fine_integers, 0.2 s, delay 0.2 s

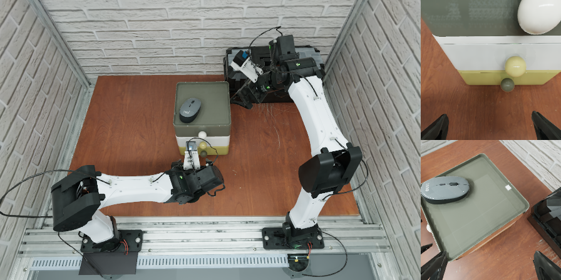R 403 -138 300, 37 60 -71, 83 -55 -4, 90. L 240 28 112, 81 1 -58, 0 -100 -1, 90. Camera -141 -39 908, 51 1 -86, -1 -100 -2
40297,-13763,29964,-22896,-12083,-9199,9026,24029,2804,11201,-27855,25,-14315,9025

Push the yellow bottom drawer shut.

41092,-13214,30336,-22538,-12283,-9653,9139,23963,2853,11161,-27848,35,-14279,9138
